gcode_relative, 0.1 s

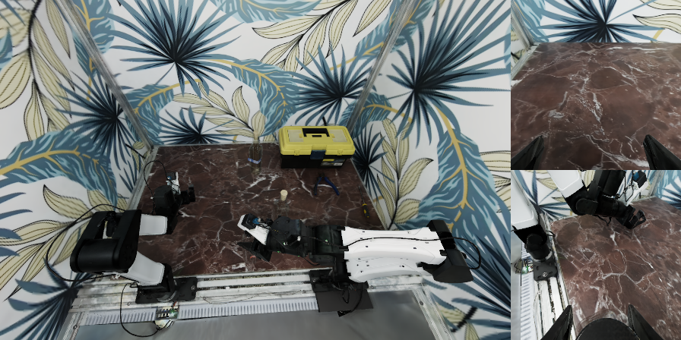R 101 22 222, 34 81 -48, 92 -39 0, 50. L 385 307 89, 91 3 -41, 4 -100 0, 94. Camera -118 2 813, 63 -3 -78, -5 -100 0

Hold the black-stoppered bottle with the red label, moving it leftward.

T1 G91 G1 X0.0 Y0.0 Z0.0 A0.0 B0.0 C0.0 S46.2
